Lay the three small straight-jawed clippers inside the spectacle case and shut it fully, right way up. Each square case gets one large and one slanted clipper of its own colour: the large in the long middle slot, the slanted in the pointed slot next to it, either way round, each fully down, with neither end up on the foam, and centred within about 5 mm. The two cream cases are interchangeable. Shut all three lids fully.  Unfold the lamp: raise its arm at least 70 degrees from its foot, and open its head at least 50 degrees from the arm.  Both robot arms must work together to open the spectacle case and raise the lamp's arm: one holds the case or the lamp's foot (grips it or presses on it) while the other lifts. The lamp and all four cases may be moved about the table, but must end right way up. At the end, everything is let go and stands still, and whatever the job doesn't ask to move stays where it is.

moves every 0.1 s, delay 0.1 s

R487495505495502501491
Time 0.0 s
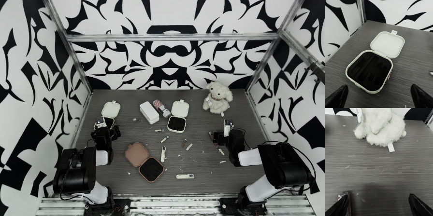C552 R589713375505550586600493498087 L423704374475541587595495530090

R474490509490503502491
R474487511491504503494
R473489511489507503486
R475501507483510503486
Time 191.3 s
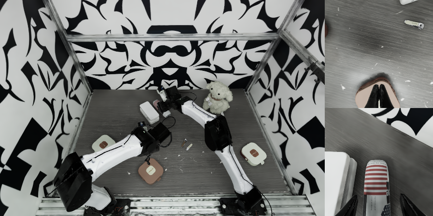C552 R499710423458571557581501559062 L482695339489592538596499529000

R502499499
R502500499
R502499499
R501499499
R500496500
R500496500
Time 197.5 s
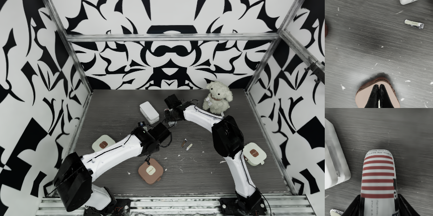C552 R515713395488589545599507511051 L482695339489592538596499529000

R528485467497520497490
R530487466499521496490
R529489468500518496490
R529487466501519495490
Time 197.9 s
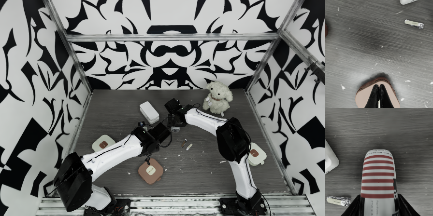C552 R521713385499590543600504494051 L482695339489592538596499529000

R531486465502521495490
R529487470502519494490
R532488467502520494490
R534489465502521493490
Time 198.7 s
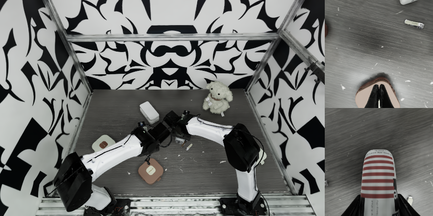C552 R531712368518589542593498463051 L482695339489592538596499529000

R536489466508516492490
R537489465511517492490
R535490469510515492490
R535489468511515492490
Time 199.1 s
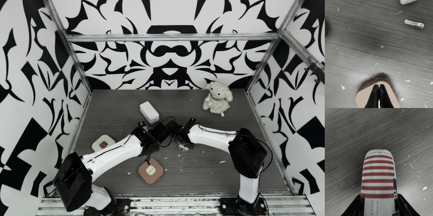C552 R537712357528586544587497451051 L482695339489592538596499529000

R538489468513516492490
R538490470511514491490
R539490467511515491490
R539489468512516491490
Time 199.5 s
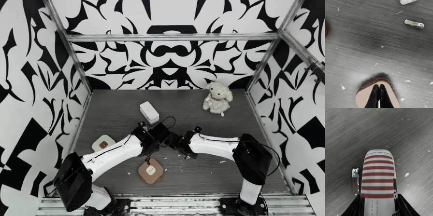C552 R542711349535581548580500440051 L482695339489592538596499529000

R539490470511514490490
R536496475509512490490
R534501481508510491490
R531503485507507491490
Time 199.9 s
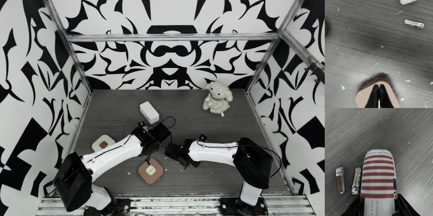C552 R547713340543576549572504431051 L482695339489592538596499529000

R527505489504504491490
R522505494503502492490
R520506497502501492490
R519507498502500491490
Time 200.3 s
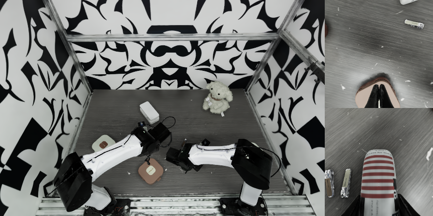C552 R549715339544575550570506429051 L482695339489592538596499529000

R519506498501500491490
R519505497501500491490
R519505497501500491490
R520506497500499490490
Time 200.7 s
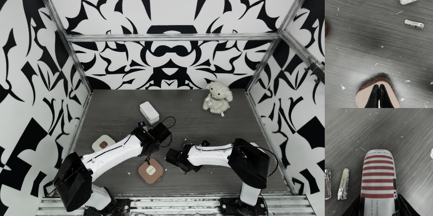C552 R548718339544575550569507428051 L482695339489592538596499529000

R520505497500499490490
R520502497500499490490
R520499497500499490490
R520499496500499490490
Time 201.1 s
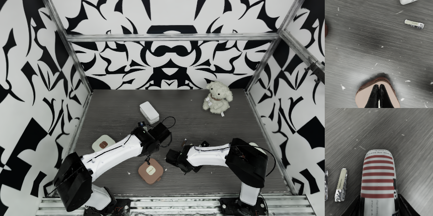C552 R548719339545574550569507428051 L482695339489592538596499529000

R520499496500499490490
R520499496499499490490
R517498496499499492490
R513498497499500493490
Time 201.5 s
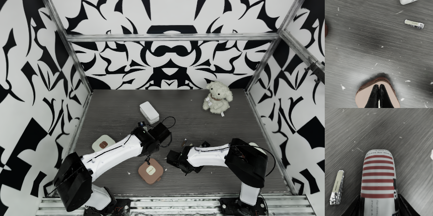C552 R552719339548572551570504429051 L482695339489592538596499529000

R509497498499500495490
R505497499
R503498500
hold
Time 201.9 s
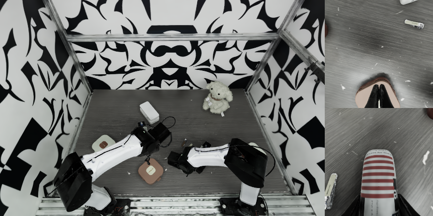C552 R554719338551570550570500429051 L482695339489592538596499529000

hold
hold
hold
R498500500500500501525
R498500500500500501525
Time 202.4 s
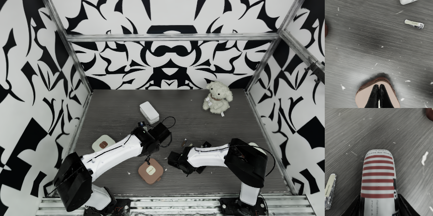C552 R554719338551570550570500429053 L482695339489592538596499529000

R498500500500500501521
hold
hold
hold
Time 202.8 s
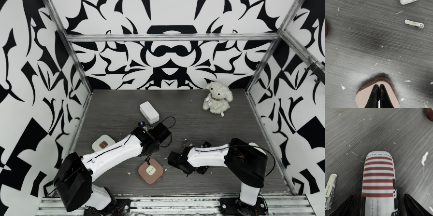C552 R554719338551570550570500429074 L482695339489592538596499529000

R499489500
R499479500
R498467500
R498460500
R512464504498500503500
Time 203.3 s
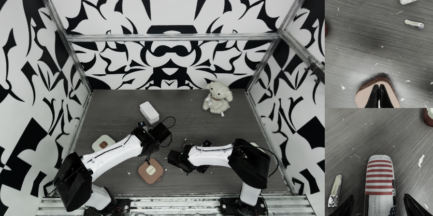C552 R552710339549570551570502429074 L482695339489592538596499529000

R527470507496500503500
R531479508495500502500
R535487508492499503500 L510498499501505500500
R534494508490497504500 L520497497501509500500
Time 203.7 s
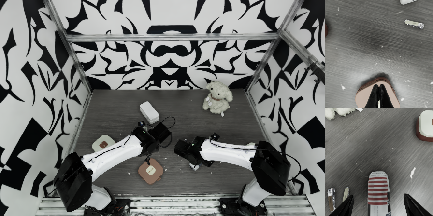C552 R561702342549572549569503427074 L482695339489592538596499528000

R536497510490497506500 L528496497501513500500
R533496513491496508500 L536497499501516499500
R529496515492495509500 L541497501502518498500
R527497516492494509500 L543499501502519497500
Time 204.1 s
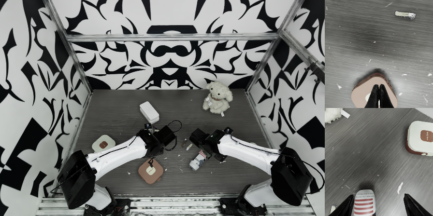C552 R578699346547579540566499425074 L492697337494592538599501513000

R526496517492493510500 L545500500502520497500
R526496518492493510500 L546500501502520496500
R525495518493492511500 L546499502503519496500
R524493521495492511500 L547499502503520496500
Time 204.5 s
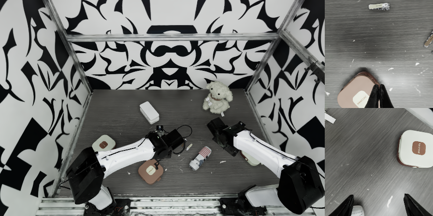C552 R590699349544585530565494424074 L501699336500592538600501497000

R523488525497492512500 L548499501503520496500
R522485528499492512500 L548499501503520496500
R510488524501492510500 L551500500504522496514
R498495517502492507500 L553500499504523496507
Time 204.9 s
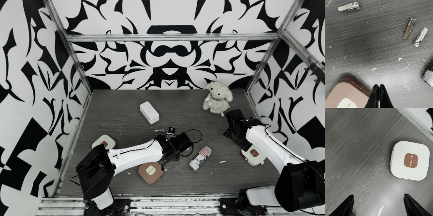C552 R602695353537589525565495424074 L513702335508592538598500478003

R490500512502492506500 L548498500504520495500
R490500512503494505500 L549498500504521495515
R491499512503496504500 L552498500505522495519
R492499512504497504500 L548497500504520495510
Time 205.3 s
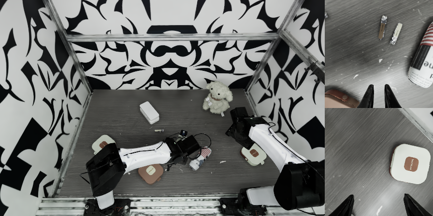C552 R601696353533591526569495428074 L526705334517592536590500457023

R493498511504498503500 L549498499505520495530
R495497510504499503500 L545497499505519495530
R497497506503500501500 L545497499505519495516
R499498504 L538496500504516495500
